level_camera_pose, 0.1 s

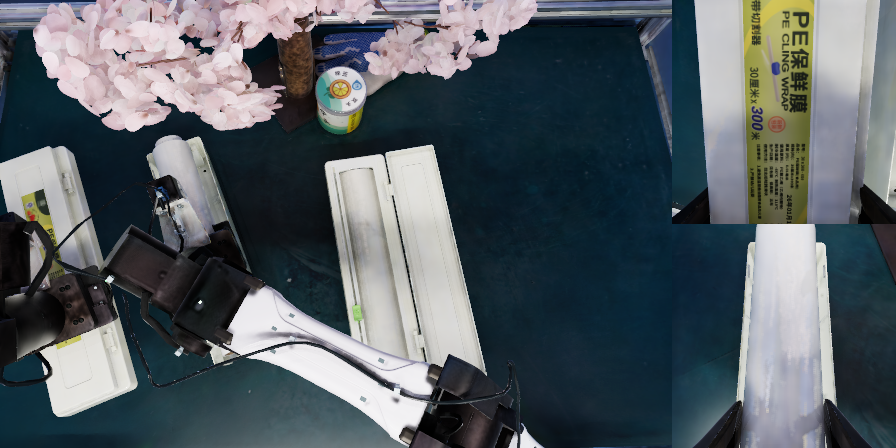R -188 674 189, -23 78 58, 92 -1 39, 55. L -327 623 93, -12 95 29, 92 0 38, 86. Camera 769, 0 95 30, 100 0 0
R453669297477578558592499539055 L418656273488595529592500538086

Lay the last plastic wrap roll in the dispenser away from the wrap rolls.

R453674297477578558592498538013 L418656273488595529592500538046
